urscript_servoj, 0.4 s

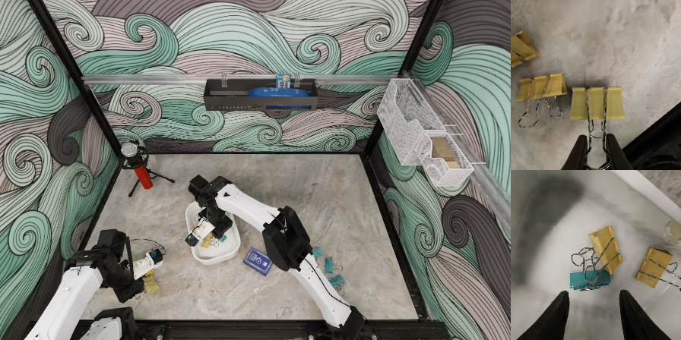R joints 49 140 127 -71 -7 -89, 309 86 65, -2 16 -99, 66 74 11, 45. L joints 6 51 31 -65 7 54, 126 297 62, 9 -11 -99, -74 -67 1, 20. Camera -134 -60 893, 66 0 -75, 0 -100 0
servoj([0.8513, 2.4355, 2.2175, -1.2430, -0.1292, -1.5479]) # right
rq_move(133) # right
servoj([0.1116, 0.8978, 0.5414, -1.1380, 0.1173, 0.9384]) # left
rq_move(201) # left

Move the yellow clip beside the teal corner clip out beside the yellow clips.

servoj([0.8559, 2.4909, 2.2385, -1.2246, -0.1185, -1.5532]) # right
rq_move(135) # right
servoj([0.0929, 0.9064, 0.4996, -1.0758, 0.1344, 0.9266]) # left
rq_move(255) # left
